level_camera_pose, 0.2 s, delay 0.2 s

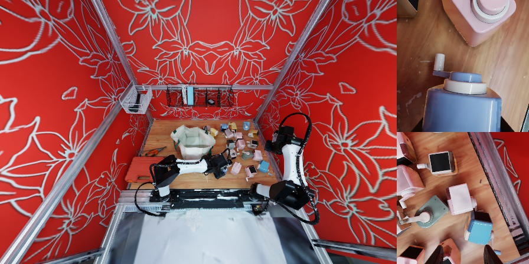R 490 661 397, 16 91 37, 92 0 -40, 41. L 166 814 299, 45 88 16, 36 -1 -93, 58. Camera 879, 0 77 64, 100 -1 0
R622665349516591537592500460041 L541703325545588516536499407058

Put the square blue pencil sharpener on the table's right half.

L542705325545588516536499407018
